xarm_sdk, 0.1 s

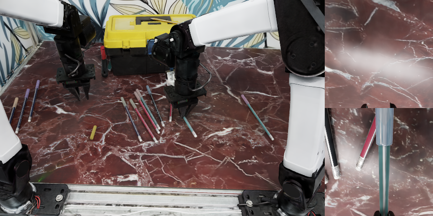R 246 -72 56, -5 -5 -100, 36 -93 2, 6. L 299 233 65, -2 -1 -100, 27 -96 0, 19. Camera -214 -4 534, 71 -1 -70, 2 -100 3
right.set_servo_cartesian([246.1, -72.5, 56.4, 178.6, 3.7, 20.9])
right.set_gripper_position(54)
left.set_servo_cartesian([299.0, 233.4, 65.0, 179.8, 1.3, 15.4])
left.set_gripper_position(170)

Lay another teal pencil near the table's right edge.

right.set_servo_cartesian([265.1, -154.2, 63.7, 180.0, 0.5, 18.8])
right.set_gripper_position(0)
left.set_servo_cartesian([279.4, 156.6, 61.1, 180.2, 0.8, 23.4])
left.set_gripper_position(164)
